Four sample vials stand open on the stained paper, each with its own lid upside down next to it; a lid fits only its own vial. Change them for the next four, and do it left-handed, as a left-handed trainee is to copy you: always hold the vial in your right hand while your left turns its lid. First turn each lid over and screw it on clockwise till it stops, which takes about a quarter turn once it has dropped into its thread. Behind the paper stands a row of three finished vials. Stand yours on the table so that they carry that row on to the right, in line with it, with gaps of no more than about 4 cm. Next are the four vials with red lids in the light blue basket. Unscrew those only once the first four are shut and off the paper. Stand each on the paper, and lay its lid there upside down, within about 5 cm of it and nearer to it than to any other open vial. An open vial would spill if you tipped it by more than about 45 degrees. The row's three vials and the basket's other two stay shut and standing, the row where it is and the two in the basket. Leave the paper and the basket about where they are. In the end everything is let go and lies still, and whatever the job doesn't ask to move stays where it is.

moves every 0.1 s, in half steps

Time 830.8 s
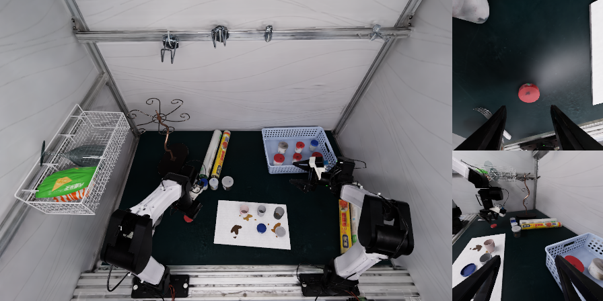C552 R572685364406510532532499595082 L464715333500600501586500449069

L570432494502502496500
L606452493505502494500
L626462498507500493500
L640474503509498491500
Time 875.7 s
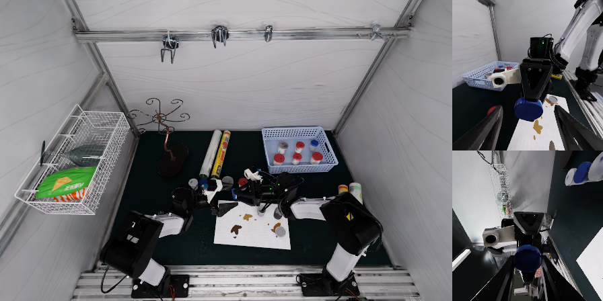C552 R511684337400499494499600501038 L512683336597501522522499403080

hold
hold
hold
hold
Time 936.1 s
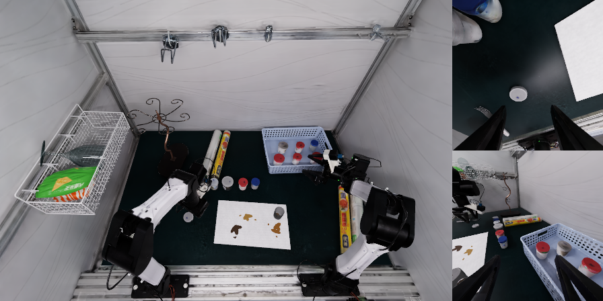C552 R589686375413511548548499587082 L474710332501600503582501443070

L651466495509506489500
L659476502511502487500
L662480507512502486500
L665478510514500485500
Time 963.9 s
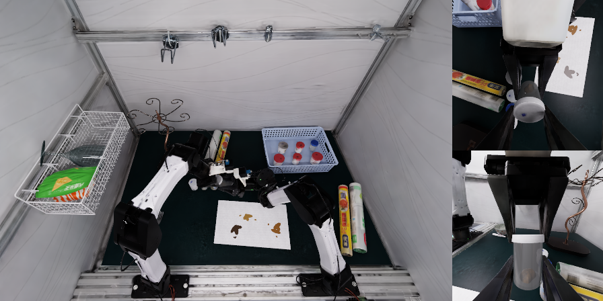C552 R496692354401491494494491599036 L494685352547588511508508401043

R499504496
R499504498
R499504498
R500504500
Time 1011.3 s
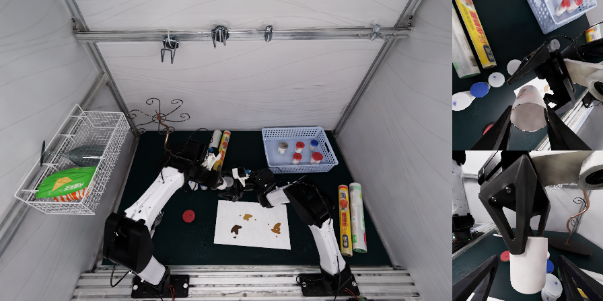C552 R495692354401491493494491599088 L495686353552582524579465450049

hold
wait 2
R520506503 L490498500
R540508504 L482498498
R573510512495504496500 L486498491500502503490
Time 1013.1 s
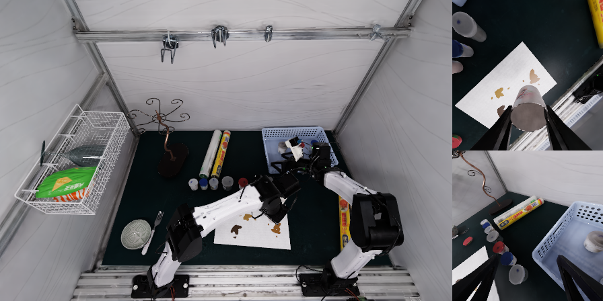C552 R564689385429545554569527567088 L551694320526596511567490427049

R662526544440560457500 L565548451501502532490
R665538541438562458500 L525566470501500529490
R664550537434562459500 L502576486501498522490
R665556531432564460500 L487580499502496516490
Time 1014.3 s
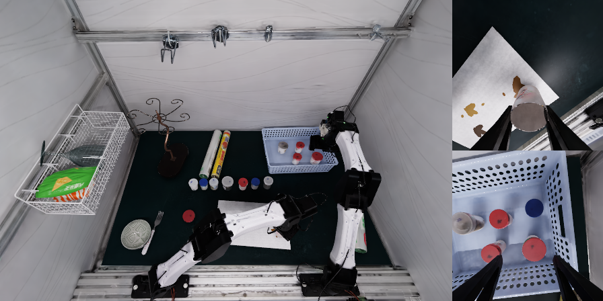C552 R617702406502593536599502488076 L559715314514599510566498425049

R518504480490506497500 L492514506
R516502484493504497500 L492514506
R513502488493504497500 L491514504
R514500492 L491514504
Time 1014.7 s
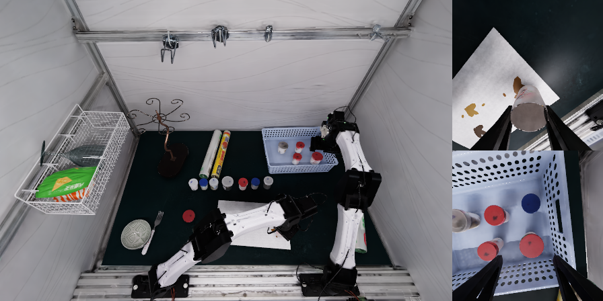C552 R618702404504594533599501487076 L559715314514598511567499426049

R509500496 L492512503
R505508496 L495510504
R500514497 L498506501
R497512500 L498502501
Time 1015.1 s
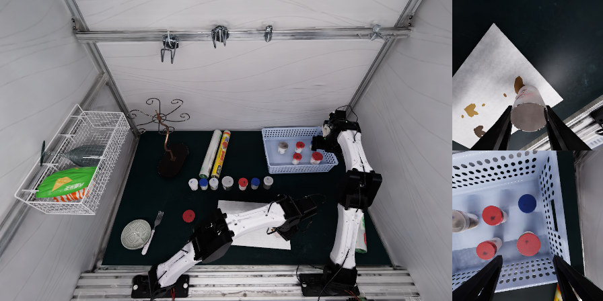C552 R619701404505595532599500486076 L558716314512599511567500426049

R497510500
hold
R498494501
R498494501
R498494501
R498494501
R498494501
R498494501
R500496503
R500494503
R501496502
R500496503
R500496503
R498496501
R500496500
R501514502498500501500 L500500500
R503530500494500502500 L502504499
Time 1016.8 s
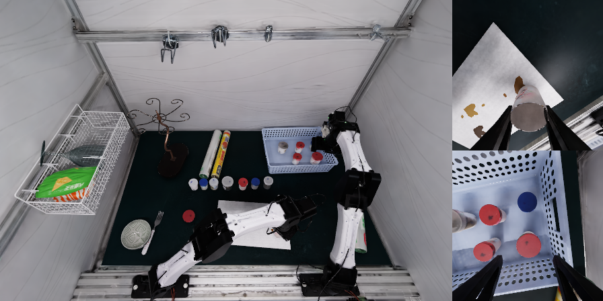C552 R619703404505595531599500486076 L558717314512599511567501426049

R503552500490500503500 L502504499499500498534
R504572502485500503500 L503502500500500497534
R503580500487500502500 L501500502499500498522
R503574500490500503500 L503496500
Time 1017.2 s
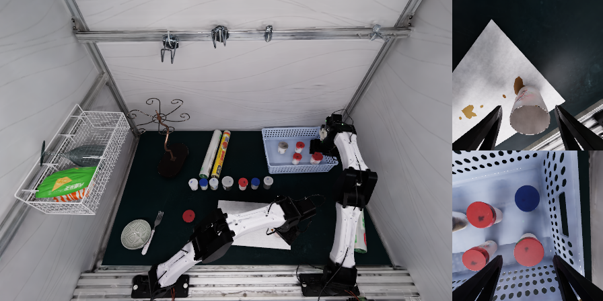C552 R619710404504596527599500486076 L558718314511599511567501426081

R503552498494500502500 L503494500
R501538502 L504494499
R503530500 L503480498
R502524499 L503464498
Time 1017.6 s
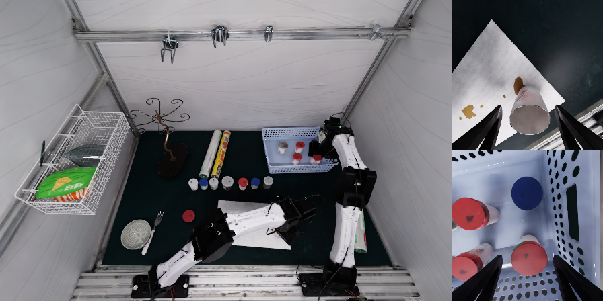C552 R619714405504596527599500486076 L558718314511599511567501426081

R502518499 L504440499
R502518496 L504418499
R502518496 L488412494500500497500
R501518494 L470418485500500497500
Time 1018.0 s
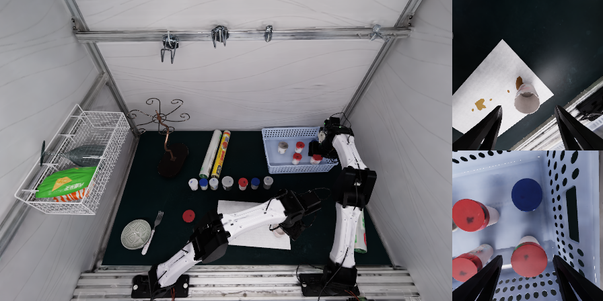C552 R619714405504596527599500486076 L560707315515598513567499426081

R501518494 L438428476500500497500
R501516494 L423414474505498489500
R500514497 L403420486504492485500
R499512498 L401434502504488482500
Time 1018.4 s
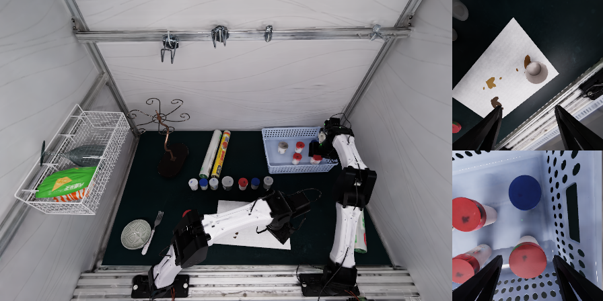C552 R620715404504596526599500485076 L545698310515598512568499426081

R499510498 L387470525499480488500
R499504498 L374500541495474496500
L365516545493470500500
R499496498 L362518540491472501500
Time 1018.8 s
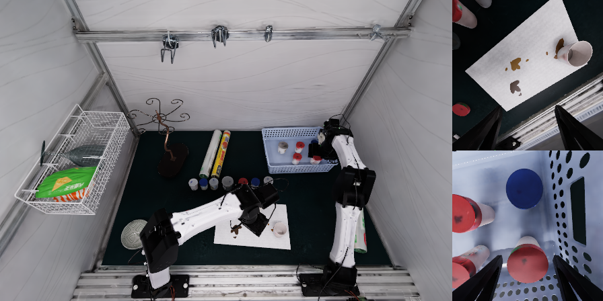C552 R620716404504597525599500485076 L522700316511599511579499438081

R499496498 L364512536493474500500
R499496498 L365510535492476499500
R499496498 L364512536493478500500
L362518535491480501500
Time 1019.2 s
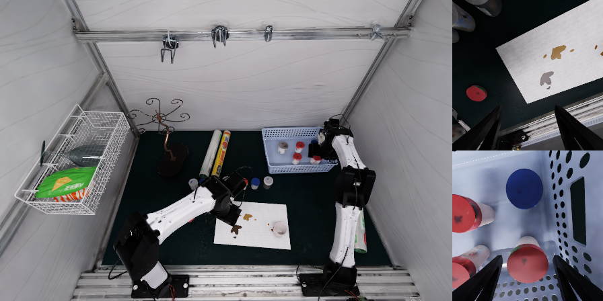C552 R620716404504597525599500485076 L498703324506599509589498454081

R499496498 L361520533491480504500
R500496500 L362520530491482504500
R500496500 L363518529491484504500
R500494500 L367518527491486504500
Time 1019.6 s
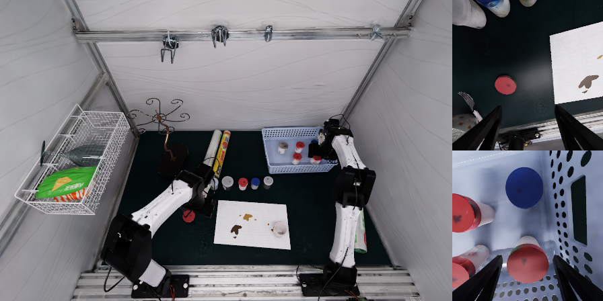C552 R620717404504597525599500485076 L474707331501600504596500470081

R500496500 L400512518492492503500
R500496500 L430508509494498502500
R498494501 L466504497496504501500
R498496501 L487504492496508501500
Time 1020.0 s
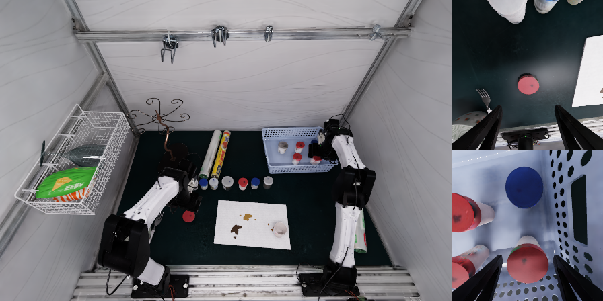C552 R620717404504597525599500485076 L463708334500600503597501476081

R500496500 L495504489496506501500
R501494502 L497504490496504501500
R498496501 L497504490
R498496501 L497504490
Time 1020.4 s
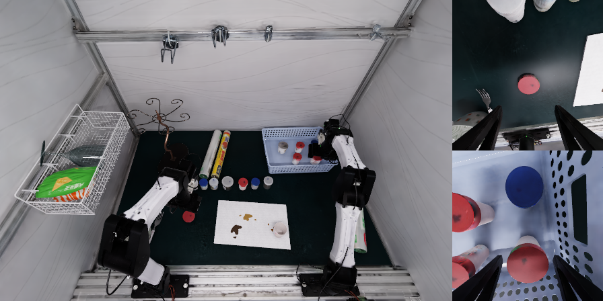C552 R620717404504597525599500485076 L462709334500600502597501474081

R500496500 L499502491
R500496500 L500500493
R498496501 L498500494
R500494503
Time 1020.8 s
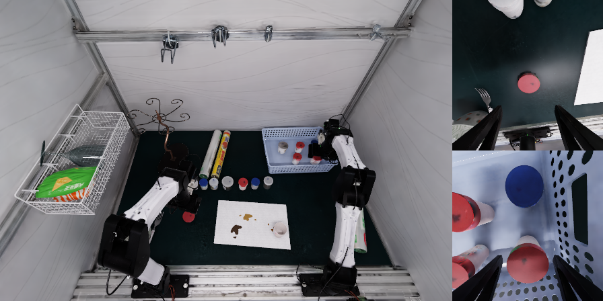C552 R620717404504597525599500485076 L462709333500600501596501473081

R500494503
R501494502
R501494502
R500494503
R500496503
R501496502
R501496502
R500496503
R500496503
R501496502
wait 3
R500498500500500500468 L501516502
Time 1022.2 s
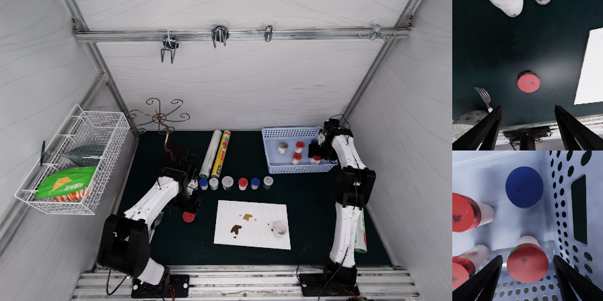C552 R620716404504597525599500485069 L462709332500600500596500473082

R500498500500500500468 L501532502
R500498500500500500483 L501552504
R500498500500500500493 L503566510
R500498500500500500493 L503568515
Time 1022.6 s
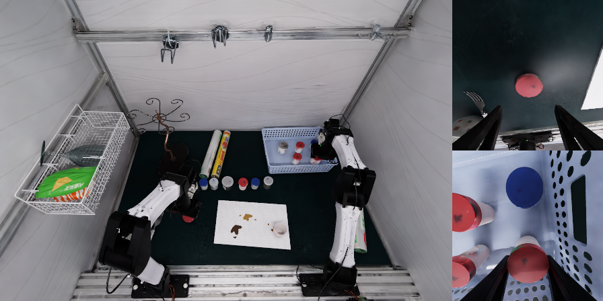C552 R620716404504597525599500485052 L461717330499600498596500473082

R500498500500500500493 L504564519
R500474500 L505552524508500497500
R500452500502500499490 L506542525508502497500
R500418500510500497490 L506532523508502497500
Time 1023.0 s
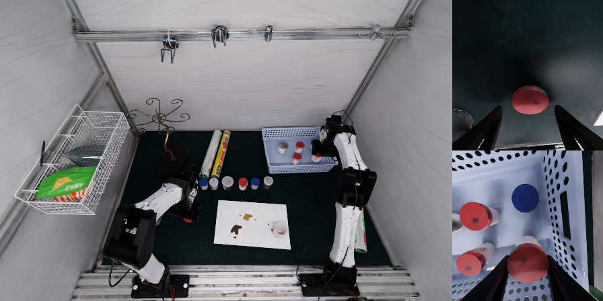C552 R620709406504596529599500485052 L461725331499600498596500474082

R499414491513500498490 L506524518506502498500
R493410483515498497490 L505514514
R488398484520498498490 L504508512
R466416477518492497490 L504506509
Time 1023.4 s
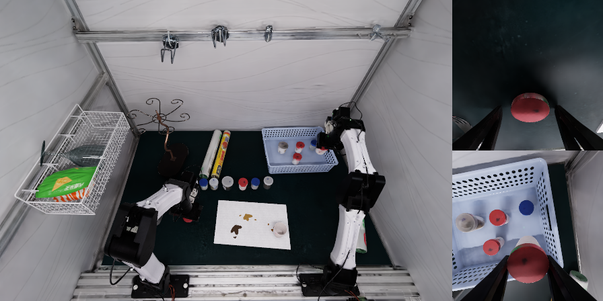C552 R620692403506592538599500485052 L462726332500600500596500474082

R449440473515488497490 L502506506
R412478460508480497490 L502506506
R384502455502472496490 L502506503
R367516448499468496490 L502504503
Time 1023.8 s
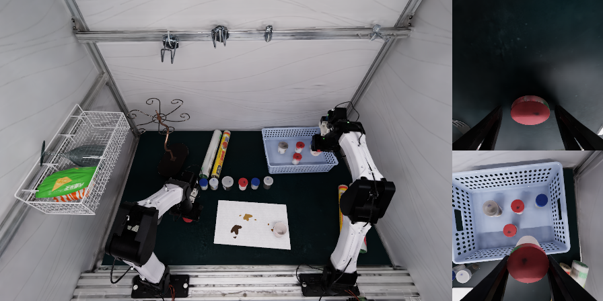C552 R605686394502591540600500496052 L462727332500600500596500473082

R364518448499468496490
R365522442498468497490
R366522441498470497490
R367524438496470495490
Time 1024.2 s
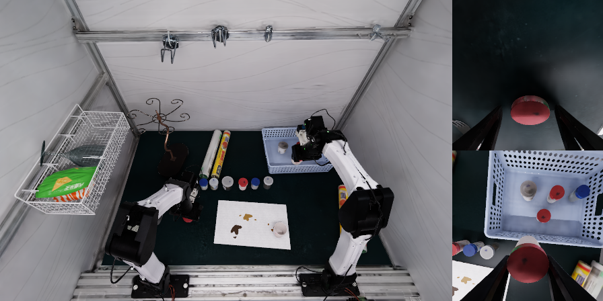C552 R581687383494592538599500516052 L462727332500600500596500473082

R368526437496472495490
R369528434496474495490
R372530432496476495490
R372528432494476495490
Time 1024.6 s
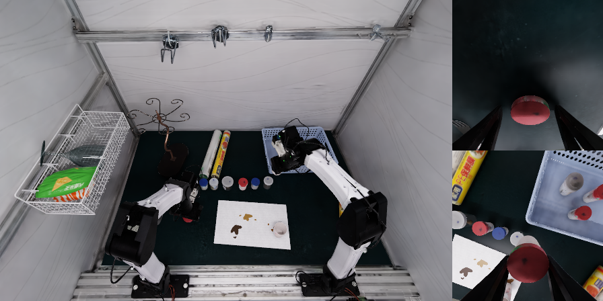C552 R558689371488593534594499535052 L462727332500600500596500473082

R372528432494476495490
R371530430494476495490
R374534428491476494490
R374538428490476493490
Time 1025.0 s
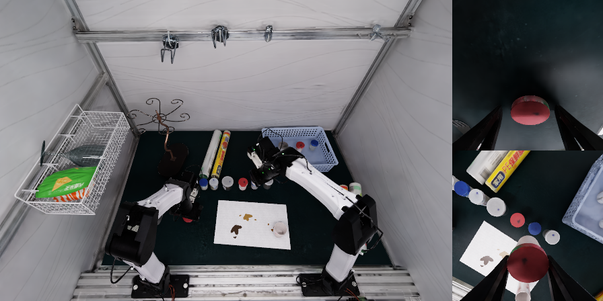C552 R535689358482594530586500552052 L462727332500600500596500473082

R372542432489478491490
R371546433489478488490
R372550432489478488490
R394560441489482488490
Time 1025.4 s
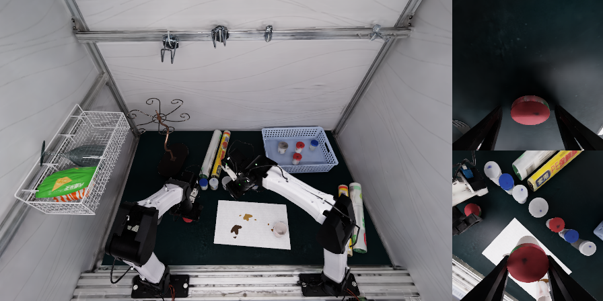C552 R511691346478595523576501565052 L462727332500600500596500473082

R413570451490486490490
R449590470492492489490
R470604485493496490490
R484610499497500492490
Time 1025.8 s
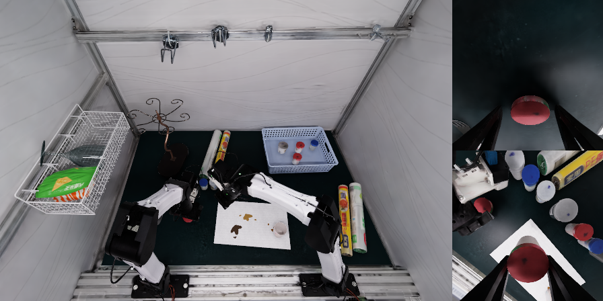C552 R503699341479596519571501570052 L462727332500600500596500473082

R492616503498502494490
R491604504498502494490
R489590505
R489570505
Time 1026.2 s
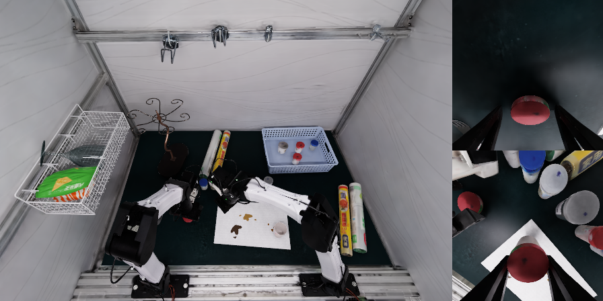C552 R502709341480596519571501570052 L462727332500600500596500473082

R494562502
R499556498
R500552497498502494490
R502550496497502492490
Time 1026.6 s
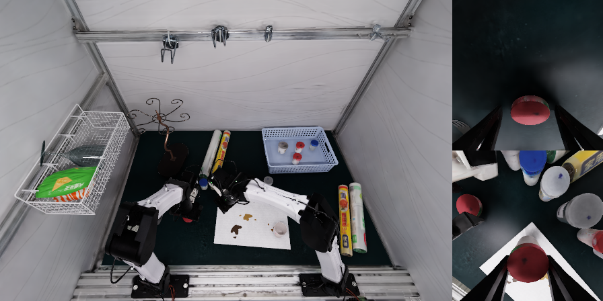C552 R501710342479596520571501570052 L462727332500600500596500473082

R504548495497502492490
R504546495497502492490
R504548495496502491490
R504542495496502491490
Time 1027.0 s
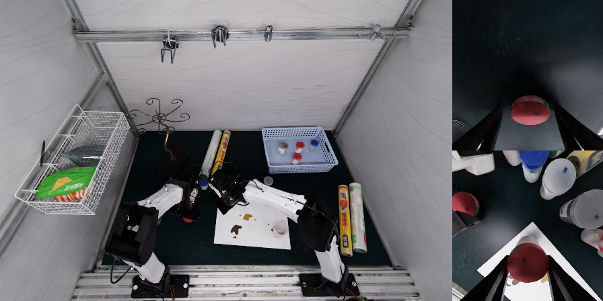C552 R501713341480596519571501570052 L462727332500600500596500473082

R503530498498502494490
R503510500
hold
R501496502
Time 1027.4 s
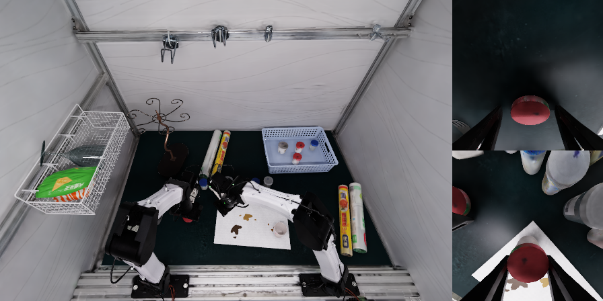C552 R502716341482597518572500569052 L462727332500600500596500473082

R503496500
R503496500
hold
R503500500
R503502500
R503502500500500500534
R503502500500500500534
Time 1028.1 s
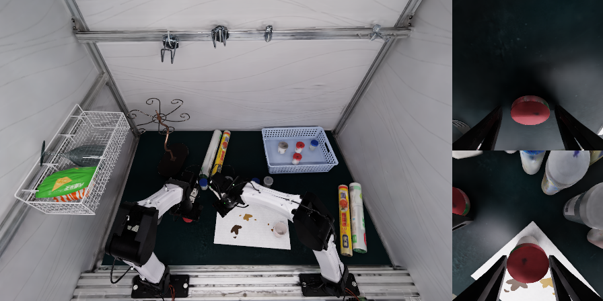C552 R502717341482597519572500569073 L462727332500600500596500473082

R503500500500500500523
R498496501
R497494502
R498494501
R498496501 L500500500500500500463
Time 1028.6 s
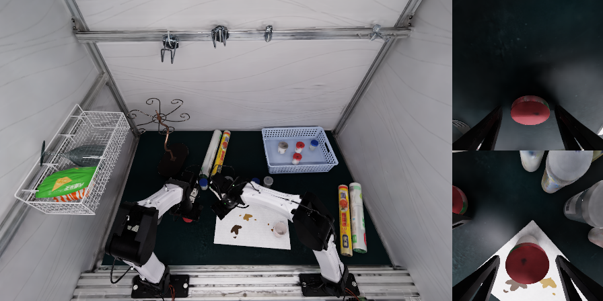C552 R502717341483597518572500569084 L462727333500600501596500473073

R498496501 L500500500500500500463
R498496501 L499502498500500500480
R498496501 L499502496498500501493
R498496501 L499500496498500501493
R498496501 L499500496498500501493
R498480501 L498500497
R498466501 L498502497
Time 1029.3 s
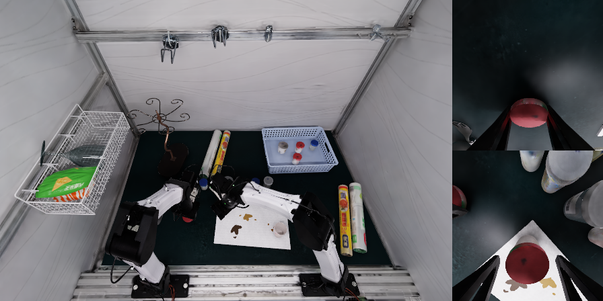C552 R502717341483597518572500569084 L462727333500600501596500473053

R498438501 L498500497
R500416500 L498500497
R515410497488504518500 L498478497
R530414491476508535500 L496454495
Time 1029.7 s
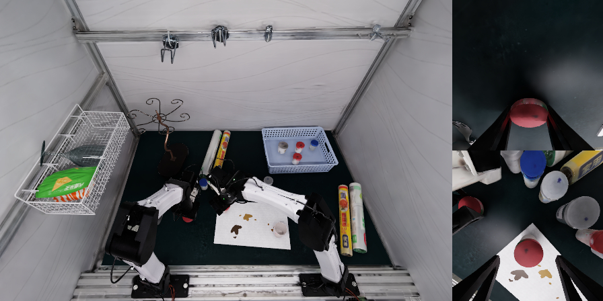C552 R501706342478596518572504569084 L462727333500600501596500473053

R547424486457512563500 L499418496
R555438488443518585500 L502386499502500499490
R544446483436518603505 L523376501518510484490
R523440481436516613505 L540382494529520469504
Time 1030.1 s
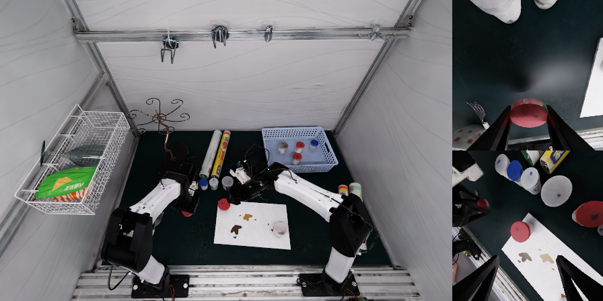C552 R516700342447585502574546550087 L463714335504600506596498472052

R509426481438512623505 L571404489544536451500
R506412484441512626500 L594420494556548438490
R511402485443510627500 L612434498565556429490
R517392490449510625500 L625428513574560425504
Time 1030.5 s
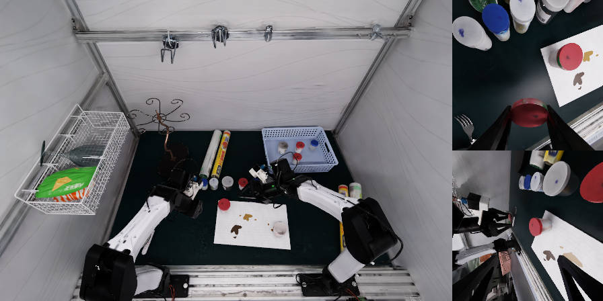C552 R522697341410544495543589515090 L474705332533591525586482452053

R513394493464504604500 L633416528582562419500
R512396496477500588500 L637402532588564417490
R511414492487496568500 L635392531591564415490
R513438488491494549500 L636380528596564411504
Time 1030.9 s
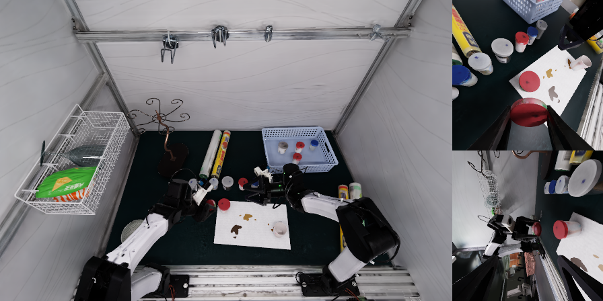C552 R522689342401511497511599502090 L491701334570561536561474425053

R512458486495494533500 L634372525596564411500
R508464487502492520500 L626368521596562411490
R503470490507492513500 L604372514586552424490
R503486493505494506500 L584376504579544431504
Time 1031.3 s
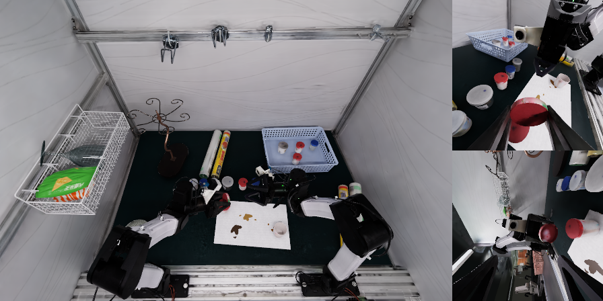C552 R523684341400501496501600500090 L506696339592526531536482408053

R504496495504496505500 L557390494563532447500
R504502495 L532404487549522462490
R503506498 L514416485537514476490
R502508496 L508434487526508484504
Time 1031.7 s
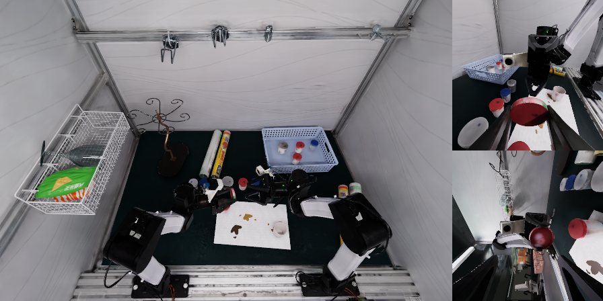C552 R523683340400499494499600502090 L511688339597505525525495403053

R500506497 L506456488516506491500
R500504500 L506464491511504492490
L504468492510504493490
L504472492508504494504
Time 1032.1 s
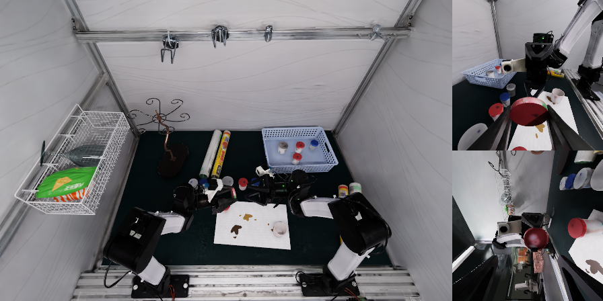C552 R523683340400499494499600501090 L512685338597502523523498403053

L501478494506502495500
L500484497505500496490
L500492500
L501500502500500500504
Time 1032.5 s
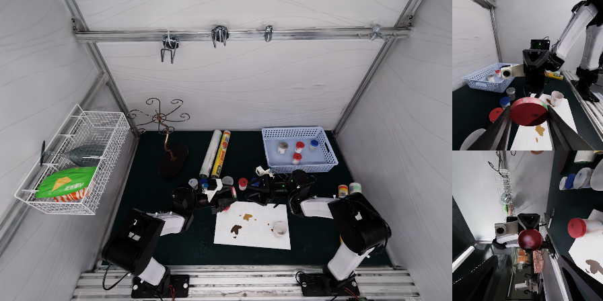C552 R523684340400499494499600501090 L512682337597499522522500403053

hold
L500504503498500501490
L500504503
L500504503498498501504
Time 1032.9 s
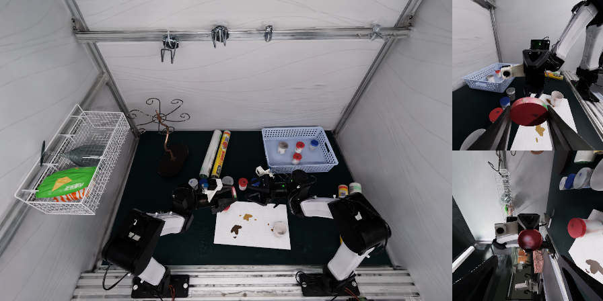C552 R523684340400499494499600501090 L512682337597499522522500403052

hold
L500504503498500501490
hold
L500502503498500501504
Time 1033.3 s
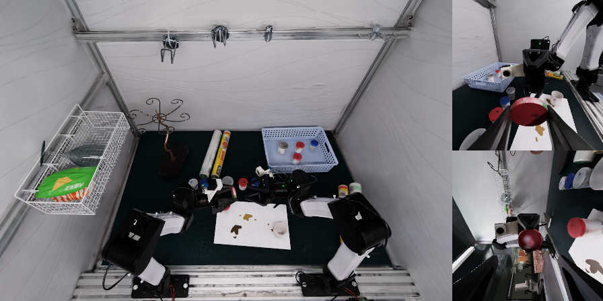C552 R523684340400499494499600501090 L512683337597500522522500403052

hold
L500500503500500500490
R486502498 L500498503
R470504497 L500496500503500500504
